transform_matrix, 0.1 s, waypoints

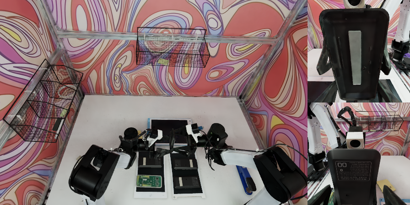R 283 -8 216, 1 100 0, 100 -1 -2, 80. L 280 12 185, -1 -100 -1, -100 1 1, 58. Camera -87 114 894, 66 -4 -75, -3 -100 3
right matrix: 0.018 1.000 0.015 0.283 0.001 -0.015 1.000 -0.008 1.000 -0.018 -0.001 0.216; gripper: 0.080
left matrix: 0.005 -1.000 -0.009 0.280 -0.009 0.009 -1.000 0.012 1.000 0.005 -0.008 0.185; gripper: 0.058

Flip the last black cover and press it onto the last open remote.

right matrix: 0.009 1.000 0.008 0.281 0.000 -0.008 1.000 -0.009 1.000 -0.009 0.000 0.216
left matrix: 0.007 -1.000 0.000 0.280 -0.008 0.000 -1.000 0.012 1.000 0.007 -0.008 0.185; gripper: 0.018
